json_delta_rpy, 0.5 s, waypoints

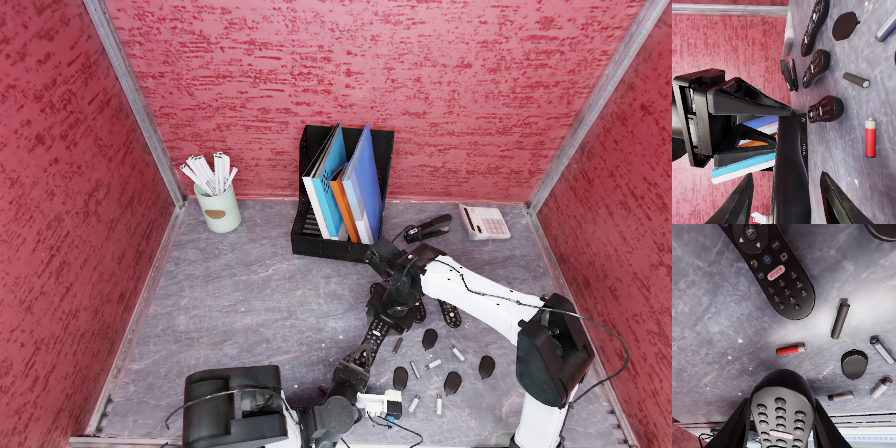R 262 -34 110, -7 23 -97, -49 -85 -16, 45. L 194 8 109, 87 -47 -13, -11 7 -99, 53. Camera -111 81 910, 65 -1 -76, -1 -100 1

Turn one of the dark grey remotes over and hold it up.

{"right": {"position": {"x": -6.6, "y": 3.9, "z": 4.5}, "rotation": {"roll": 0.4, "pitch": -0.9, "yaw": 0.1}, "grip": 0.00}, "left": {"position": {"x": 9.4, "y": -5.4, "z": 0.8}, "rotation": {"roll": -0.5, "pitch": -0.1, "yaw": 0.5}, "grip": 0.44}}
